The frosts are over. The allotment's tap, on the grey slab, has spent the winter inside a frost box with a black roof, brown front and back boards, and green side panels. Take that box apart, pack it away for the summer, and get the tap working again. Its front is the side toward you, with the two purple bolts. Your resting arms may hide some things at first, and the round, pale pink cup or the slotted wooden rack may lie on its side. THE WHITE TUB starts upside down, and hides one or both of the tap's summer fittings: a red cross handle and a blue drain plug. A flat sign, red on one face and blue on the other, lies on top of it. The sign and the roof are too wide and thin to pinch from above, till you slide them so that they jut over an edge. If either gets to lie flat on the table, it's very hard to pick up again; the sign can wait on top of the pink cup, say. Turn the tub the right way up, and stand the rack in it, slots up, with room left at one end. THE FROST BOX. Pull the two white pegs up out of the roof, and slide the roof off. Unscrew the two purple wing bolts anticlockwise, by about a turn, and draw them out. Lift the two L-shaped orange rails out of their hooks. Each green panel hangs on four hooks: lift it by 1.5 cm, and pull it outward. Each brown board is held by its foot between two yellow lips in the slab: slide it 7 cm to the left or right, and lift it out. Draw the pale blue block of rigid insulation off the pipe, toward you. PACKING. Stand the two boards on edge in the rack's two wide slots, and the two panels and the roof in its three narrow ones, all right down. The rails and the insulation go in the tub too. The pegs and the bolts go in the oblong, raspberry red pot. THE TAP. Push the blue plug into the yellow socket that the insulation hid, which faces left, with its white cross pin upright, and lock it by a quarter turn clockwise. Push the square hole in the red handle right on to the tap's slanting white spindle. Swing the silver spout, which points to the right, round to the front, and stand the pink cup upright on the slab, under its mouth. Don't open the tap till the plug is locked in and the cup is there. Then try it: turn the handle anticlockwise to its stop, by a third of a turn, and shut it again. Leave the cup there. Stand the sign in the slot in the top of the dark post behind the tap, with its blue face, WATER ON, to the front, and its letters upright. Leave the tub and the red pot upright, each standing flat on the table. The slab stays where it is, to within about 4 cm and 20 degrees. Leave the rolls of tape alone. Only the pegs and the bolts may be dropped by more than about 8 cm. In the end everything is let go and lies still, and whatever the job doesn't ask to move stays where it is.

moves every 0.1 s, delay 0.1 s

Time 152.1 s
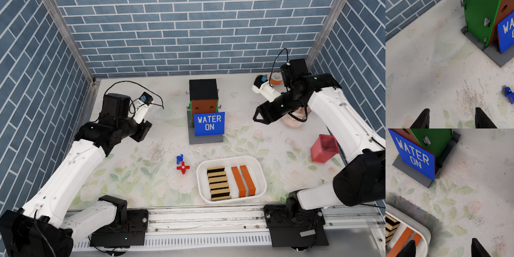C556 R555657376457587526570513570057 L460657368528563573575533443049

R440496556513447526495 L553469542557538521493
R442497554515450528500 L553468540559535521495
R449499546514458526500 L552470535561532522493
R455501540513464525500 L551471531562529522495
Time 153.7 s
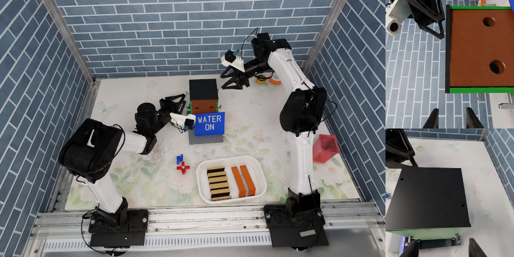C556 R527657411416554500498498600053 L492660395565502576500600498032

R499503497 L504496498
L503497499
L502499500
hold
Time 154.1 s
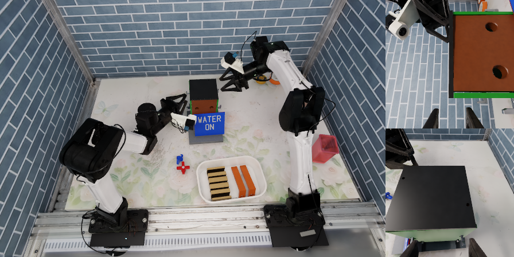C556 R527658411415553498498500600053 L493659394566500575500600500032

hold
hold
R500498500
R500498500
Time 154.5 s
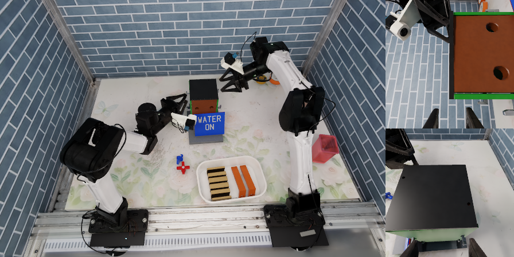C556 R527659410415553498498501600053 L493659394566500575500600500032

R500497500
R500496500
R500496500
R501496500
R501496500
R501496500
R501496500
R500496501
R501497501
R501496501
R501497501
R497495499
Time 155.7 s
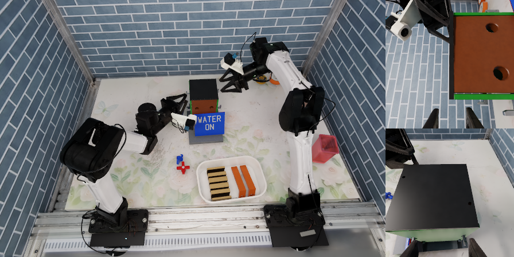C556 R527659410415553497498501600053 L493659394566500575500600500032

R493495497
R494495497
R496498497
R499502499
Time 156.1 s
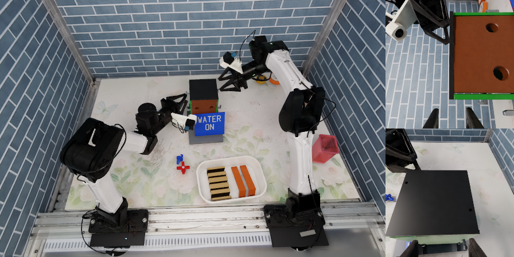C556 R525656409415553498497499600053 L493659394566500575500600500032

R501505500
R501506500
R501506500
R501505500
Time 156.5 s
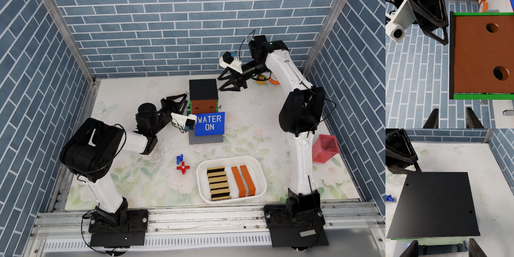C556 R525657409415553498497500600053 L493659394566500575501600500032

R501502500
hold
hold
hold
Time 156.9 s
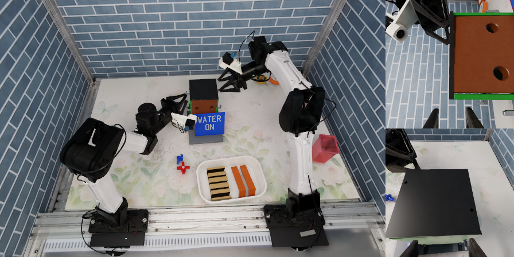C556 R525658409416553498498501600053 L493659394566500575501600500032

R500501500
R500503500
R500503500
hold
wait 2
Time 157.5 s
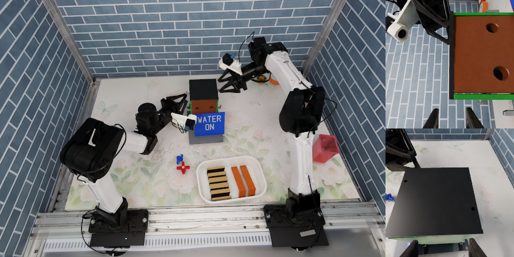C556 R525658409416554498498501600053 L493659394566500575501600500032

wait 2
R497499499500499500500
R495499497
R492499496500498500500
R491499495500497500500
R490500494500497500500
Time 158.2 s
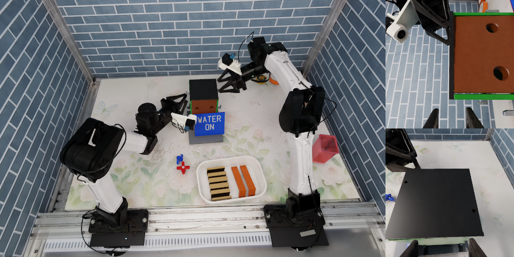C556 R524658409416553497497501600053 L493659394566500575501600500032

R490500494500497500500
R490500495500497500500
R490500494500497500500
R489499494500497500500
